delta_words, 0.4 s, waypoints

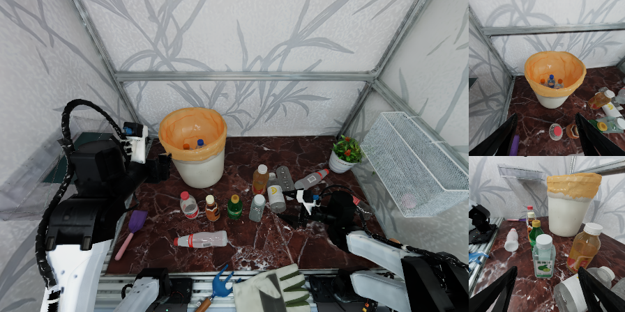R 180 637 298, -92 14 35, 35 -3 93, 85. L -225 401 334, 9 43 90, 99 0 -10, 80. Camera 795, 0 77 64, 100 0 0

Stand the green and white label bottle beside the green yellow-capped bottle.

R left 1 down 7 near 5 tipnear 3 ccw 1 tipright 1 open 1 L right 0 tipaway 0
